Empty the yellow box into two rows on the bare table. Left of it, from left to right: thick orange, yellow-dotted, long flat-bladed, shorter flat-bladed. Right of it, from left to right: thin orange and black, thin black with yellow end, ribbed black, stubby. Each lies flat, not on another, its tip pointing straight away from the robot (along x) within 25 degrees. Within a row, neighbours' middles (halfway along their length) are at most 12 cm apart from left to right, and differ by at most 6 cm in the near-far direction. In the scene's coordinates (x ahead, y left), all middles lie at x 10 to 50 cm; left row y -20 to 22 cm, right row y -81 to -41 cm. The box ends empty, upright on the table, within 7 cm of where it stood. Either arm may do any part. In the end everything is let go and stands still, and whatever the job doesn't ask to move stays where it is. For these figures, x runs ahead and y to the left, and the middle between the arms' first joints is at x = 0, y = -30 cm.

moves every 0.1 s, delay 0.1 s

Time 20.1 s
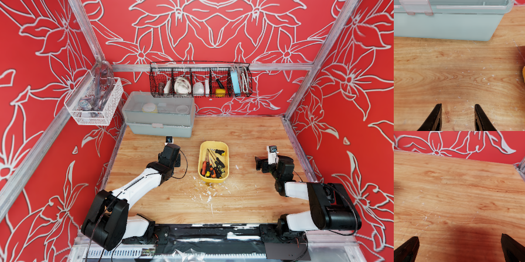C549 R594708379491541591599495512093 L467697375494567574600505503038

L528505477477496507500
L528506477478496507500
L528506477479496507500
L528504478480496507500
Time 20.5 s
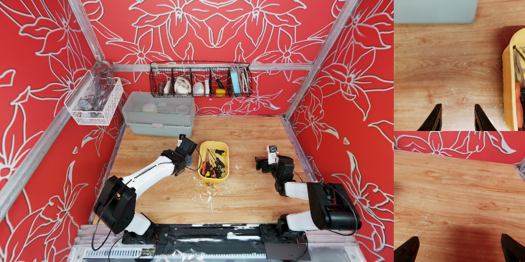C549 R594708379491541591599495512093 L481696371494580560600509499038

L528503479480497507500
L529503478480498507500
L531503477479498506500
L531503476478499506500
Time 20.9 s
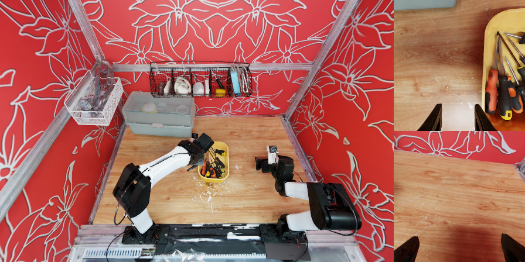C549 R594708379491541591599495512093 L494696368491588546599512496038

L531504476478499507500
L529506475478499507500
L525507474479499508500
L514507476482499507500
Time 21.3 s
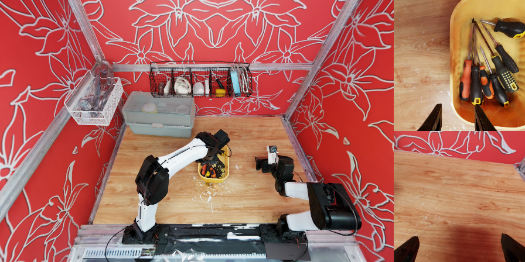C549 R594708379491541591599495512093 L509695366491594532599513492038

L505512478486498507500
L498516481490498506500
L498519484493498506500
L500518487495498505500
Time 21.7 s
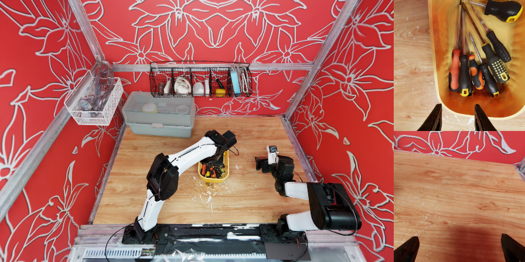C549 R594708379491541591599495512093 L514698362489597522599514490038

L499519489496498505500
L498519491496498505500
L498518492496498504500
L498517492496498504500
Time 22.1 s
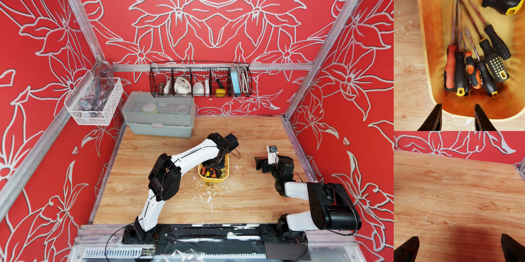C549 R594708379491541591599495512093 L516701360488597521599514490038

L498517492497499504500
L498516492497499505500
L496513492497499505500
L495511493497498505500
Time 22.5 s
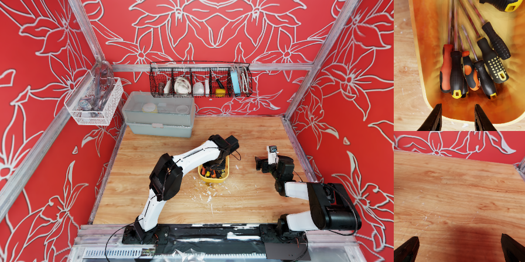C549 R594708379491541591599495512093 L517703360489597521599514490038

L493509494497498505500
L493508494497498505500
L493508494497499505500
L493508494497499505500
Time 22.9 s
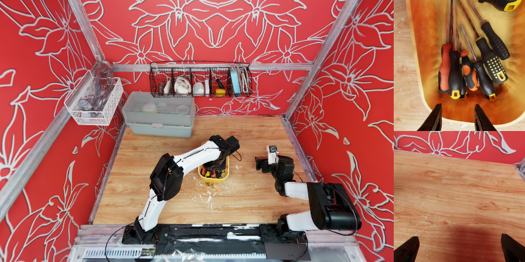C549 R594708379491541591599495512093 L518704360489597521599514490038

L493507494497499505500
L493505495497499504500
L495502496498500503500
L497500498
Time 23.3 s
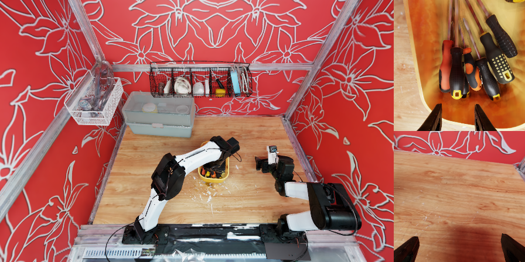C549 R594708379491541591599495512093 L517706359485597518598517491038

hold
hold
hold
hold
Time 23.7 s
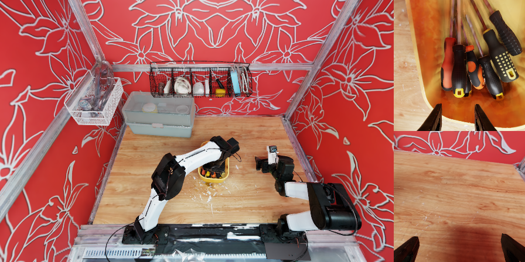C549 R594708379491541591599495512093 L516706358484597517598518491038

L499504499
L498509497
L497517499
L499517503
L502514507503499496500
L503509509504499496500
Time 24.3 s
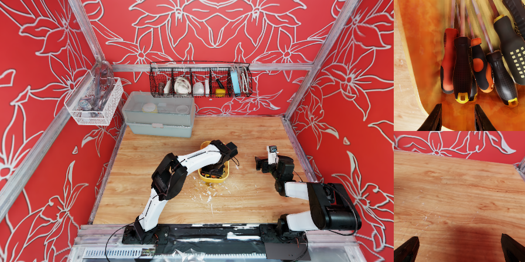C549 R594708379491541591599495512093 L514712356481597515597521490038

L503507509504500496500
L503506509503500496500
L502506509503500497500
L501505509503500497500
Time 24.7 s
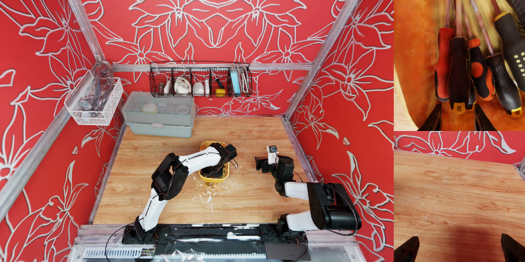C549 R594708379491541591599495512093 L514716356482597516598519490038

L500506509502500498500
L499505508
L500504509
L500505508
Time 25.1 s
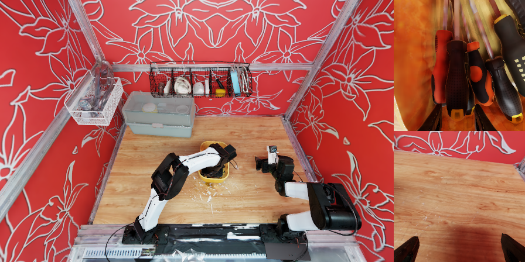C549 R594708379491541591599495512093 L514717357483597517598518491038

L500504507
L499503506
L499502506
L499501506
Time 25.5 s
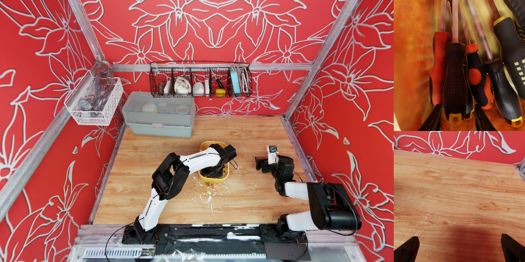C549 R594708379491541591599495512093 L515718357484597517598518491038

L498501506
L498501505
L499501503
hold
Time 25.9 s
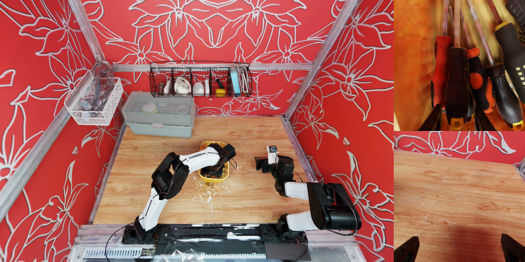C549 R594708379491541591599495512093 L514718359484597517598517491038

hold
hold
hold
R500500500500500500460 L500500500500500500462
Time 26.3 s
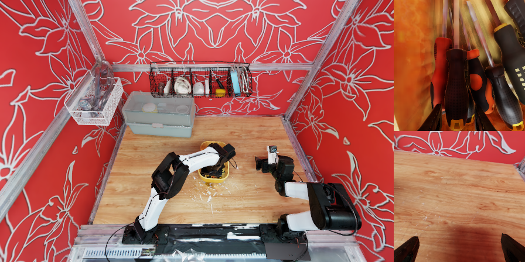C549 R594708379491541591599495512093 L514718359485597518598517491038

R500500500500500500460 L500500500500500500462
R500500500500500500460 L500500500500500500476
R500500500500500500480 L500500500500500500476
R500500500500500500489 L500500500500500500476
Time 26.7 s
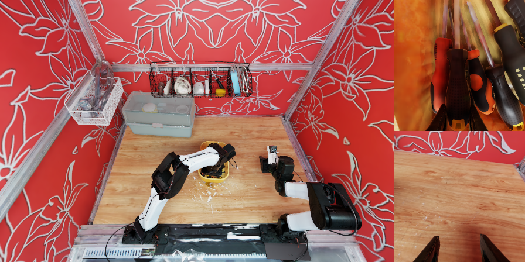C549 R594708379491541591599495512040 L514718359484597518598517491026

hold
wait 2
R489494502496496496500 L503485501
R479489504492491492500 L506471502
R478486506493491491500 L507468502
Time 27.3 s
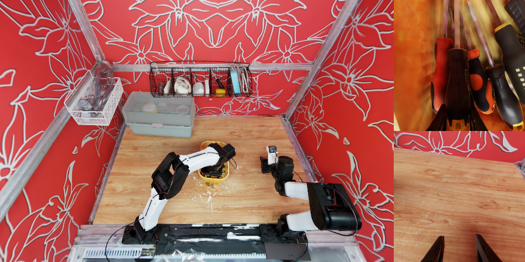C549 R592708379490543590599494514034 L514718359484597517598518491026

R479484506492491490500 L505459501
R480494501489491489500 L498456496
R479495500487491488500 L495452494
R477492501488490488500 L482460488
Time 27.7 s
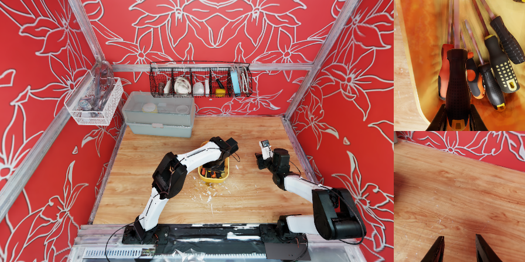C549 R584703382484550585596487525034 L516708360485597518598517491026

R477492501488490488500 L468470483500499499490
R477493501488490488500 L456478478
R485499499490493491500 L469479486502499497490
R485503498490493490500 L474482492505499493490
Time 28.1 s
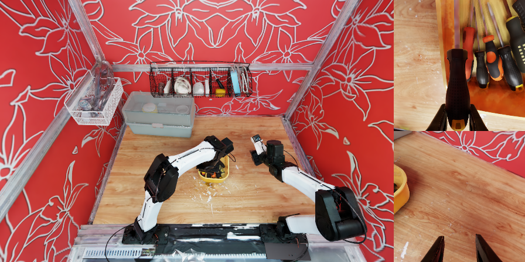C549 R576698384481558579591480537034 L506703355481597515597521491026

R484505498489493490500 L475488491506499492490
R477500501489491489500 L464492486505498492490
R483497502492493491500 L475489491504498493490
R484499501491493491500 L479488493505498491490
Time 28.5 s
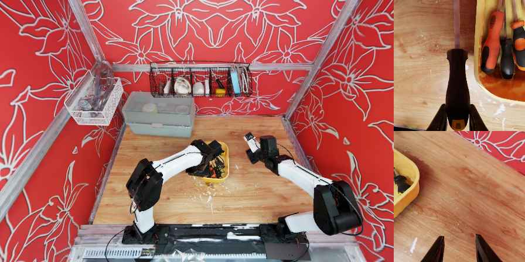C549 R570698385480566572586476546034 L494702350483597516598519493026

R483503500490493490500 L479490492505499490490
R477502502489491488500 L469493486504499491490
R482501501492492491500 L478490491504499492490
R484501500491493491500 L480490492505500491490
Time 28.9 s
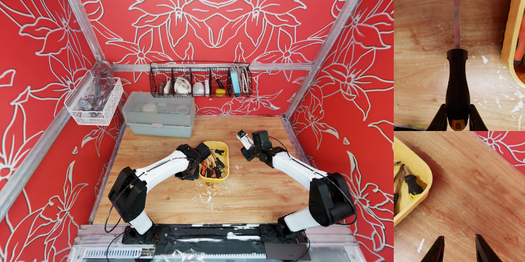C549 R563697386480573565579473554034 L484702346485597518599515496026

R484503499490492490500 L478493491505500491490
R477502501489490488500 L468496486504499491490
R482502499492492491500 L479493490504500492490
R484503498491492490500 L482497492504501491490
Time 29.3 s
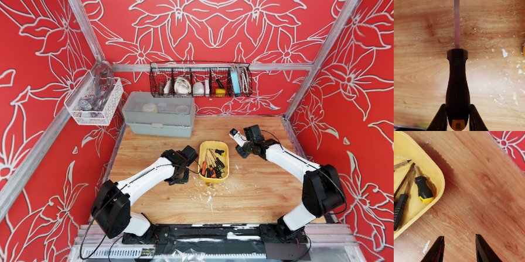C549 R557697388481579558572471563034 L473702342489597520599512499026

R484504498490492489500 L480504491504501491490
R477502501489490488500 L471509487503500491490
R483502498491493491500 L482503491504501492490
R485503496490493490500 L491509496505502492490
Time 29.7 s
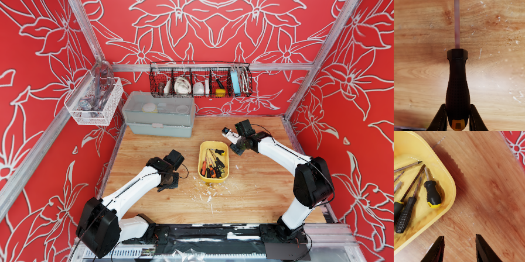C549 R550696390483584552564470570034 L462705337492598520600508502026

R486504495489492489500 L494519499505503492490
R479503499488490488500 L489530497504501492490
R485504496490492490500 L495519500505501493490
R486507493489492489500 L502518506507503493490
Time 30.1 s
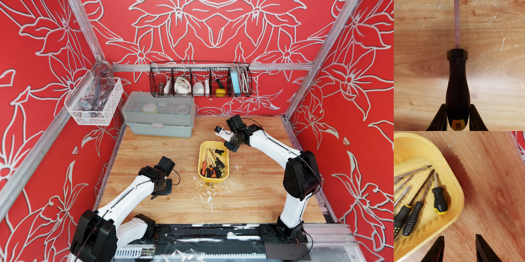C549 R543696392485588544556471577034 L456714332493598519600506503026

R487509492488491488500 L507520511508503493490
R483509495489491488500 L505526510507502494490
R487509493490492490500 L505520510506502494490
R493515490491494491500 L507509512506502494490
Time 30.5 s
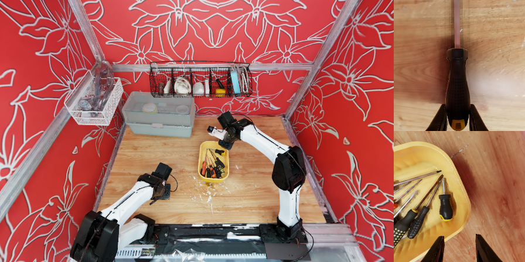C549 R536697393489592537548472583034 L454723332495598521600504502026

R497518490493496493500 L507502507503502495490
R497520493494497495500 L507500504502501496490
R496519494495498496500 L507500501501501496490
R496517495496498496500 L506499501501501496490
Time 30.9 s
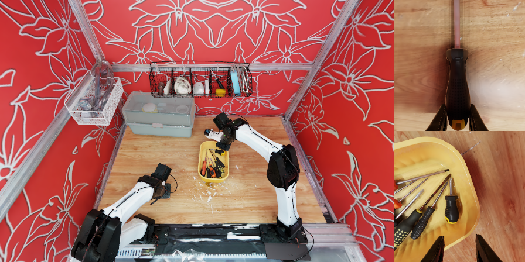C549 R535700392492594533544474586034 L454724334496597524600503502026

R496516495497498497500 L506499500500501496490
R495514496497498497500 L505499500500501497490
R495515496497499497500 L505499500500501497490
R496517496497499497500 L504499500
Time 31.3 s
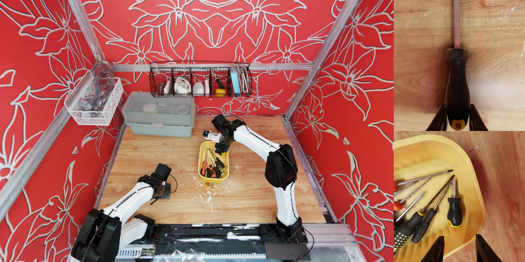C549 R533703392493595531543474587034 L455724334498597525600502501026

R497514497498499497500 L503499500
R498510497
R499509497498499498500
R500509496497499498500
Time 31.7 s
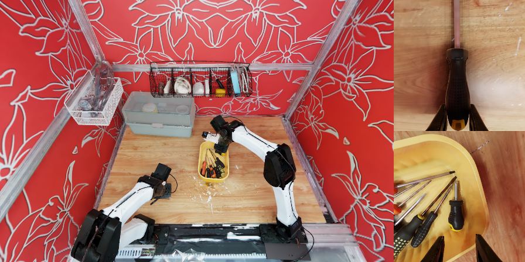C549 R532705392493595532542474587034 L456724334500597524600500501026

R500510495497499498500
R500510495497499498500
R500509495497500498500
R501507496498500498500
R501504497
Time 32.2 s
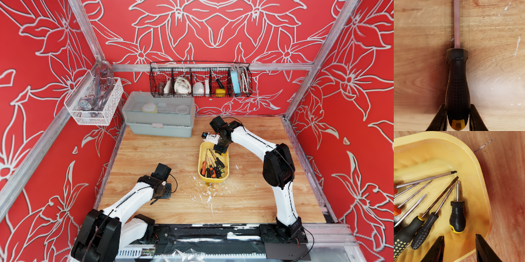C549 R532706392494595530541475588034 L456724334500597524600500500026

R502501497
R502500498
R502500498
R501499499
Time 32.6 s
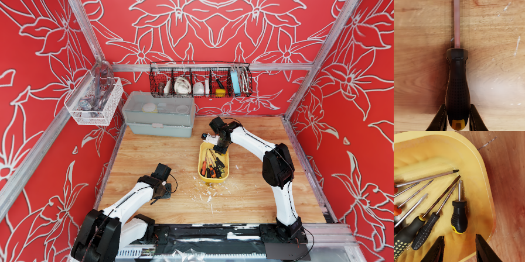C549 R532707391495595530541475588034 L456724334500597524600500500026

hold
hold
hold
hold
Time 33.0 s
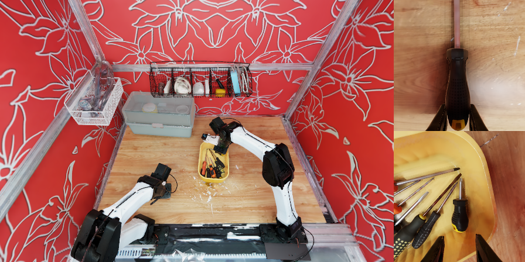C549 R533707391495596529541475588034 L456724334500597524600500500026

hold
hold
R500498501
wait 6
R500512505 L499500500501500500514
R500525508 L499500500501500500510
R500536511 L499487500501500500509
R500543513 L499475500
R499539513 L503462500497498499500
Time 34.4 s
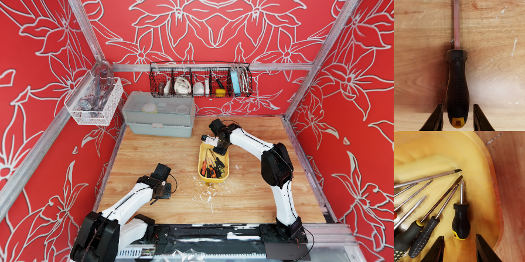C549 R532713392495596529541475588034 L456723334501597525600499500035

R499530513 L506456500494497498500
R500522512 L507462496491496497500
R501515510 L509475489488495496500
R502512507 L512485485488494496500
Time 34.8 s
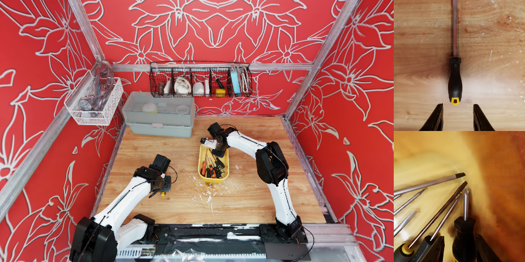C549 R531720394495595529541475588034 L458709337502597525600498502035

R503511505 L513489486489494496500
R503510504 L514490489491495496500
R503510503 L512490493493495496500
R504510503 L511492494494496496500
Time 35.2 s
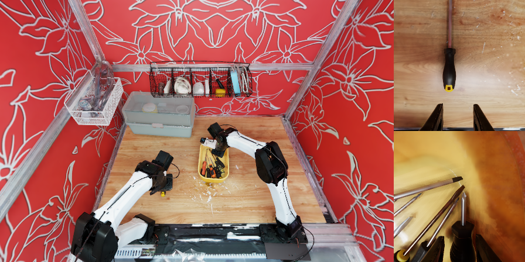C549 R531721395495595530541474587034 L461705334503598518600496506035

R504509503 L510492495494496496500
R503508503 L510492495494496496500
R503508502 L511492496495496496500
R502506501 L510493496496497497500
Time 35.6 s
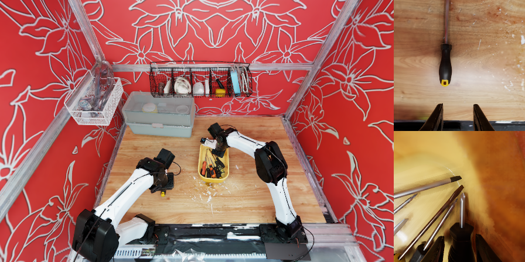C549 R531723396495595530541474587034 L463703334505599514599494509035

R501503500 L508496496496498497500
L505498497497498498500
L504498498497498498500
L504498499498498498500
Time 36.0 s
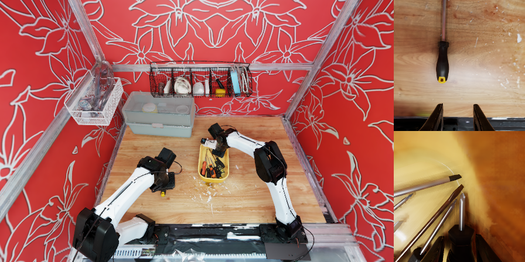C549 R532724396495595530541474588034 L464702333505599512599494510035

L504498499498499498500
L504498499
L503499499
hold
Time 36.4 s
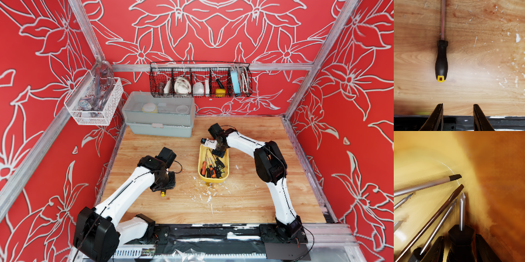C549 R532724396495595530541474588034 L464702333506599511599493511035

hold
hold
hold
hold
R500500500499501500465
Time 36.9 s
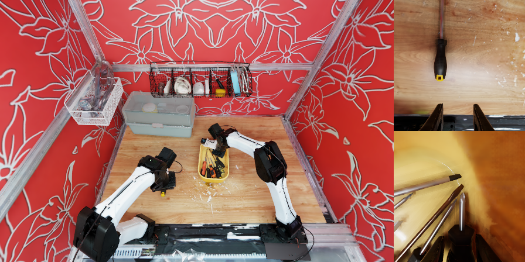C549 R532724396495595530541474588034 L465702333507599511599492511035

R500500500499501500465
R500500499499500500474
R500500500499500500474
R500500499499500500474
R498485499
R496470498
